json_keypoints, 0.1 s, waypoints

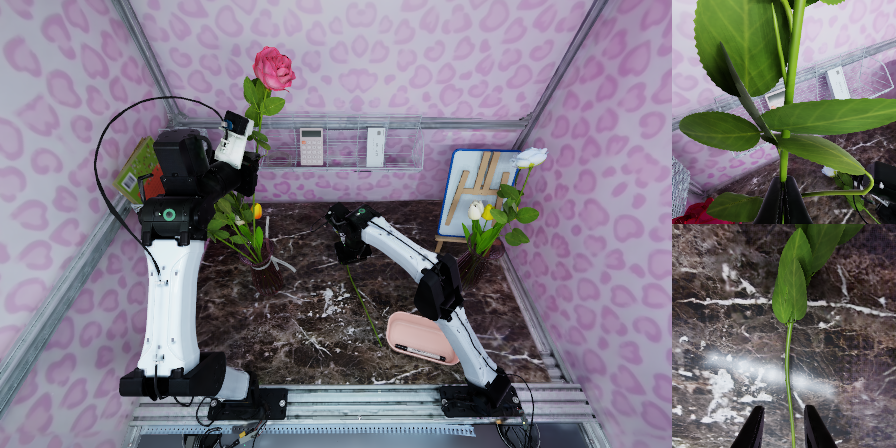R 381 24 105, 13 6 -99, 25 -97 -2, 27. L 390 242 512, 90 -34 -26, -40 -90 -19, 4. Camera -103 68 885, 63 0 -77, -1 -100 -1
{"right": {"points": [364.7, 16.4, 224.1, 374.9, 46.0, 105.9, 386.7, 1.0, 104.9]}, "left": {"points": [281.4, 282.5, 543.7, 384.9, 230.8, 509.6, 394.3, 252.2, 514.3]}}

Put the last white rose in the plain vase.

{"right": {"points": [364.4, 16.3, 184.1, 375.8, 43.3, 65.9, 385.9, 3.7, 64.9]}, "left": {"points": [281.0, 293.0, 521.2, 385.8, 242.5, 490.1, 393.7, 260.5, 493.8]}}
